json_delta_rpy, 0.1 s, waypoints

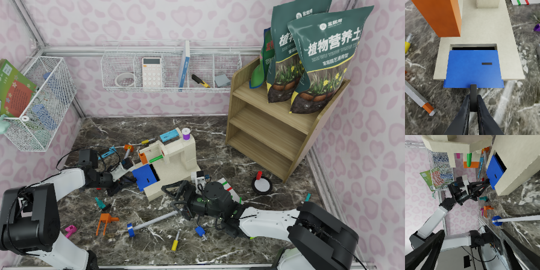R 212 55 168, 35 91 -21, -11 -18 -98, 94. L 331 240 51, 32 -58 -75, -88 -48 0, 10. Camera -122 -55 879, 64 0 -77, -1 -100 -1

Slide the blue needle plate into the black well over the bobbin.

{"right": {"position": {"x": 0.4, "y": -0.7, "z": 0.1}, "rotation": {"roll": -0.1, "pitch": -0.1, "yaw": -0.7}}, "left": {"position": {"x": 5.1, "y": -7.4, "z": 0.9}, "rotation": {"roll": -0.3, "pitch": -0.1, "yaw": 0.0}, "grip": 0.00}}
